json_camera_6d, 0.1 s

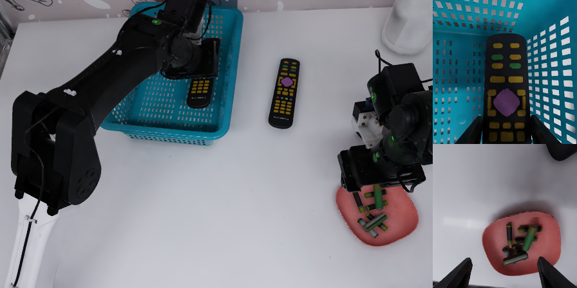R 267 64 670, 1 41 91, 99 -12 4, 72. L -29 -167 827, 28 1 96, 96 -1 -28, 49. Camera 724, -3 -47 -88
{"right": {"position": [0.267, 0.064, 0.670], "rotation": [-0.127, -0.902, 0.413, 0.992, -0.119, 0.044], "gripper": 0.072}, "left": {"position": [-0.029, -0.167, 0.827], "rotation": [-0.005, -1.000, 0.015, 0.961, -0.009, -0.275], "gripper": 0.049}}

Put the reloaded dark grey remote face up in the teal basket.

{"right": {"position": [0.269, 0.076, 0.666], "rotation": [-0.148, -0.867, 0.476, 0.989, -0.145, 0.045], "gripper": 0.072}, "left": {"position": [-0.030, -0.165, 0.833], "rotation": [-0.005, -1.000, 0.028, 0.964, -0.013, -0.265], "gripper": 0.007}}
